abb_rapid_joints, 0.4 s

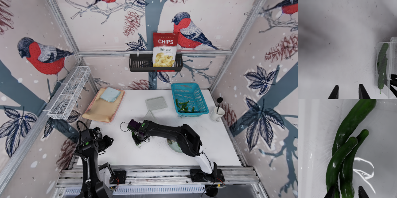R joints 63 129 103 -50 -1 28, 222 130 35, 8 23 -97, 57 -81 -14, 27. L joints 29 50 31 -50 30 -6, 196 316 89, 50 -29 -82, 35 -80 49, 26. Camera -107 60 898, 64 -1 -77, -2 -100 0
T_ROB_R: MoveAbsJ [62.6,128.7,102.6,-50.2,-0.9,27.7], vmax, fine, tool0;
T_ROB_R: g_MoveTo 27.0;
T_ROB_L: MoveAbsJ [28.9,49.8,30.6,-50.1,30.2,-5.8], vmax, fine, tool0;
T_ROB_L: g_MoveTo 26.0;

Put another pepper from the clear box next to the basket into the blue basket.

T_ROB_R: MoveAbsJ [62.6,129.8,100.0,-46.6,-0.9,27.6], vmax, fine, tool0;
T_ROB_R: g_MoveTo 26.5;
T_ROB_L: g_MoveTo 26.1;
